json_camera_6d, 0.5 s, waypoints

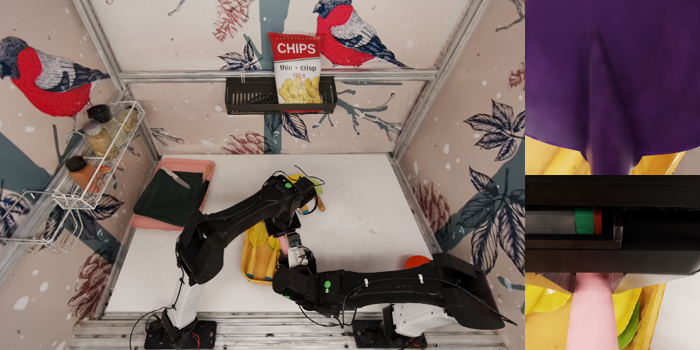R 83 235 773, -19 -34 92, 97 -20 13, 45. L 56 191 820, -2 61 80, 96 -21 19, 16. Camera 874, -1 -65 -76
{"right": {"position": [0.083, 0.235, 0.773], "rotation": [-0.144, -0.917, -0.371, 0.971, -0.204, 0.127], "gripper": 0.045}, "left": {"position": [0.056, 0.191, 0.820], "rotation": [-0.279, -0.768, 0.577, 0.960, -0.210, 0.185], "gripper": 0.016}}

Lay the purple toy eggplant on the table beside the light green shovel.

{"right": {"position": [0.072, 0.236, 0.781], "rotation": [-0.152, -0.918, -0.366, 0.958, -0.228, 0.174], "gripper": 0.046}, "left": {"position": [0.057, 0.193, 0.819], "rotation": [-0.277, -0.760, 0.588, 0.961, -0.209, 0.184], "gripper": 0.000}}
